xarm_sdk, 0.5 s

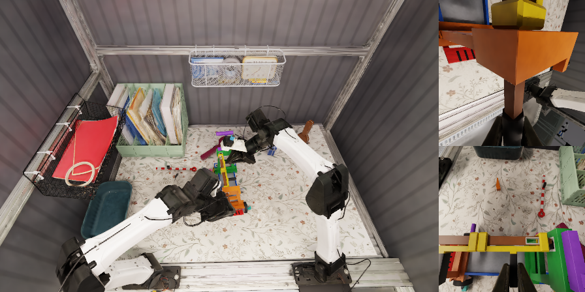R 370 11 208, -8 72 -69, 99 13 1, 7. L 164 26 199, 7 -68 -73, 9 -73 68, 17. Camera -107 67 894, 63 -1 -78, -2 -100 0
right.set_servo_cartesian([369.8, 10.7, 208.4, 179.0, -46.4, 98.0])
right.set_gripper_position(66)
left.set_servo_cartesian([164.2, 25.7, 198.7, 137.1, 0.3, 6.4])
left.set_gripper_position(160)

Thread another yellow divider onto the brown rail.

right.set_servo_cartesian([374.3, 7.5, 208.5, 179.4, -45.6, 96.3])
right.set_gripper_position(0)
left.set_servo_cartesian([163.8, 26.2, 199.5, 137.1, -0.7, 6.0])
left.set_gripper_position(0)
